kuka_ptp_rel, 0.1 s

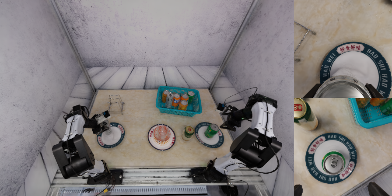R joints -37 89 86 -87 -25 -99, 257 -410 219, 28 33 -90, 86 -50 9, 88. L joints 26 82 59 -59 36 86, 280 333 143, 37 -49 -79, -87 -48 -10, 57. Camera -139 55 875, 67 0 -75, -1 -100 -1

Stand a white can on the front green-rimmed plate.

R: GRIP(87.9)
L: PTP_REL {A1 -0.02, A2 0.06, A3 0.04, A4 0.17, A5 0.03, A6 -0.07}
L: GRIP(45.4)
